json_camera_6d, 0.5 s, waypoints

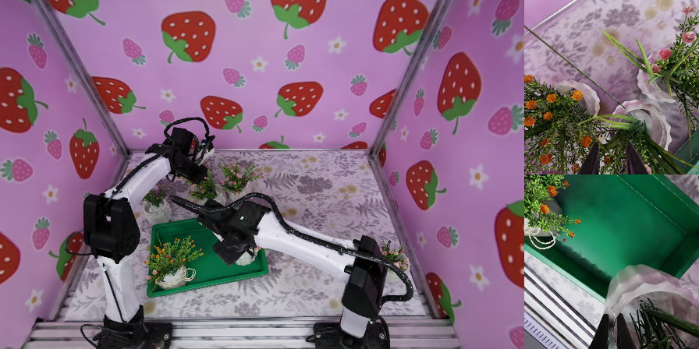R -86 212 740, -21 46 86, 67 -57 47, 8. L -219 4 960, 25 25 94, 83 45 -34, 25. Camera 887, 0 -64 -77
{"right": {"position": [-0.086, 0.212, 0.740], "rotation": [-0.711, -0.678, 0.187, 0.671, -0.574, 0.469], "gripper": 0.008}, "left": {"position": [-0.219, 0.004, 0.960], "rotation": [0.501, -0.860, 0.092, 0.828, 0.446, -0.341], "gripper": 0.025}}

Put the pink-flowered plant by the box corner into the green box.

{"right": {"position": [-0.088, 0.211, 0.742], "rotation": [-0.711, -0.677, 0.189, 0.672, -0.576, 0.466], "gripper": 0.000}, "left": {"position": [-0.217, 0.017, 0.979], "rotation": [0.506, -0.858, 0.087, 0.818, 0.445, -0.365], "gripper": 0.026}}
